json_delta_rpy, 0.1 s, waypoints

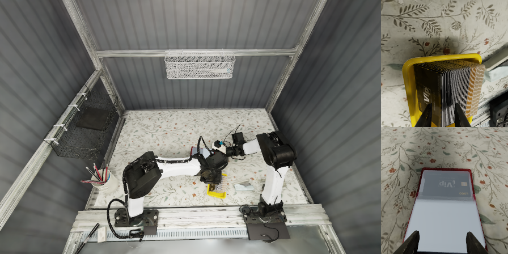R 333 -98 25, 13 86 -49, 99 -14 1, 52. L 155 -86 64, 4 -37 -93, -22 -91 35, 27. Camera -148 42 876, 64 -1 -77, -2 -100 -1

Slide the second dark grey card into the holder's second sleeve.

{"right": {"position": {"x": -1.9, "y": -5.9, "z": -13.4}, "rotation": {"roll": -1.9, "pitch": 1.4, "yaw": -1.6}}, "left": {"position": {"x": -4.4, "y": -0.8, "z": -3.7}, "rotation": {"roll": 0.0, "pitch": 0.8, "yaw": -1.2}, "grip": 0.27}}
